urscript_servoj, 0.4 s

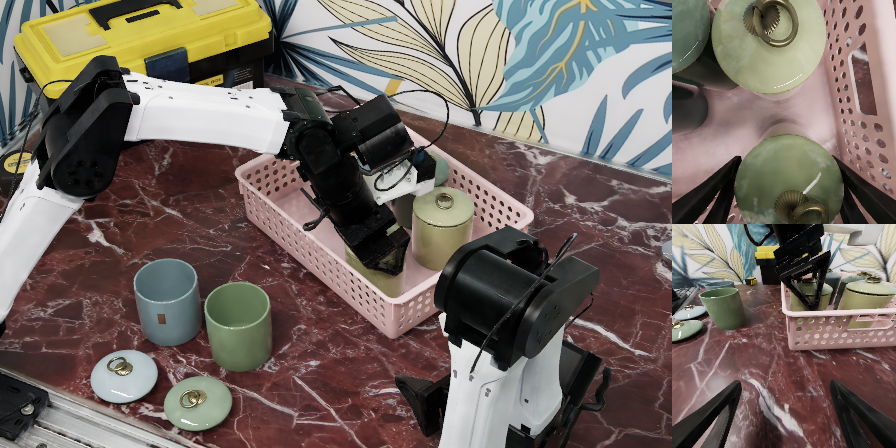R joints -15 96 10 38 -70 -46, 243 -201 42, 44 86 -26, 89 -46 -2, 89. L joints -47 128 108 -46 -4 -9, 373 -69 73, 31 -23 -92, -60 -80 0, 89. Camera -595 -475 1060, 67 32 -67, 42 -91 -1
servoj([-0.2572, 1.6675, 0.1739, 0.6626, -1.2270, -0.8095]) # right
rq_move(1) # right
servoj([-0.8139, 2.2336, 1.8793, -0.8110, -0.0657, -0.1568]) # left
rq_move(2) # left

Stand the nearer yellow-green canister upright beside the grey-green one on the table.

rq_move(0) # right
servoj([-0.8184, 2.2307, 1.8528, -0.7915, -0.0660, -0.1525]) # left
rq_move(12) # left
